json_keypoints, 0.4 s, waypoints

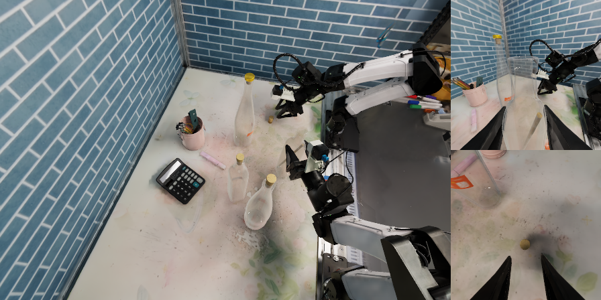R 241 -300 67, 60 15 -78, 23 -97 -1, 46. L 185 -37 211, 50 -86 6, -87 -50 0, 55. Camera 307 383 795, 13 -52 -85, -97 -24 0
{"right": {"points": [168.4, -318.5, 161.2, 233.2, -268.1, 67.8, 248.6, -331.8, 67.1]}, "left": {"points": [125.6, 67.1, 203.6, 152.8, -55.5, 210.5, 218.1, -17.8, 210.8]}}

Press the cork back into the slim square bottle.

{"right": {"points": [168.3, -318.4, 161.2, 233.2, -268.0, 67.7, 248.5, -332.1, 67.1]}, "left": {"points": [125.5, 67.2, 202.7, 170.7, -45.2, 208.7, 200.2, -28.1, 208.8]}}
